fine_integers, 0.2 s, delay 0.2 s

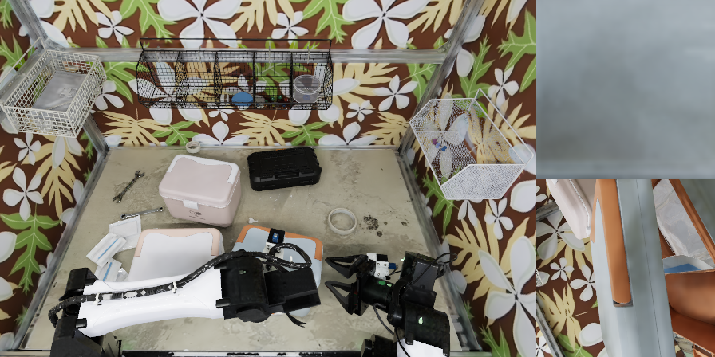R 166 -198 202, 54 75 -38, -51 -7 -86, 63. L 144 -62 206, 50 -11 -86, -24 -97 -1, 30. Camera -106 -59 876, 63 0 -78, 0 -100 0
16582,-19777,20195,-17219,9478,-1566,6312,14371,-6194,20610,29579,-3619,8136,3042

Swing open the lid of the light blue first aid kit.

18851,-17518,19669,-17041,9463,-1754,6393,14370,-6194,20609,29579,-3620,8135,2571
